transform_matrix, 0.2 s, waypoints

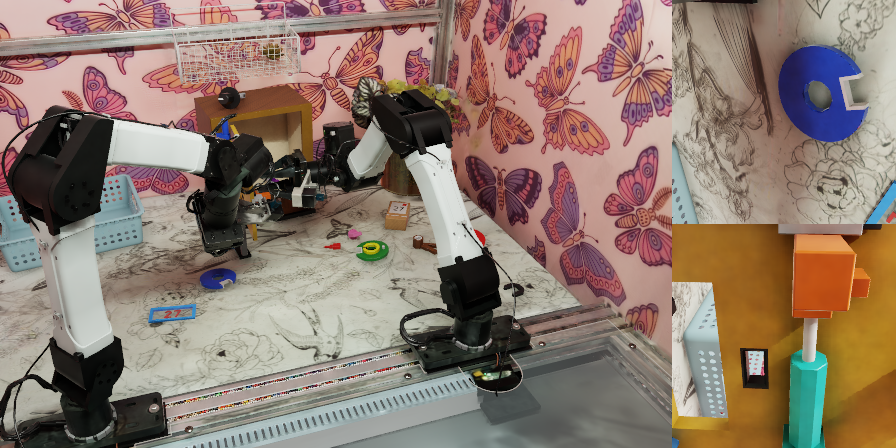R 442 -46 150, 2 100 -3, -1 3 100, 32. L 280 80 130, 53 10 -85, -84 -7 -53, 52. Camera -685 148 715, 82 -26 -51, -30 -95 0
right matrix: -1.000 -0.012 0.016 0.442 0.015 0.034 0.999 -0.046 -0.013 0.999 -0.034 0.150; gripper: 0.032
left matrix: 0.111 -0.843 0.526 0.280 -0.993 -0.070 0.098 0.080 -0.046 -0.533 -0.845 0.130; gripper: 0.052

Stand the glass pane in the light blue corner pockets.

right matrix: -0.999 -0.008 -0.035 0.430 -0.035 0.028 0.999 -0.056 -0.007 1.000 -0.029 0.155; gripper: 0.033
left matrix: -0.012 -0.950 0.313 0.263 -0.986 0.062 0.153 0.112 -0.165 -0.307 -0.937 0.101; gripper: 0.053
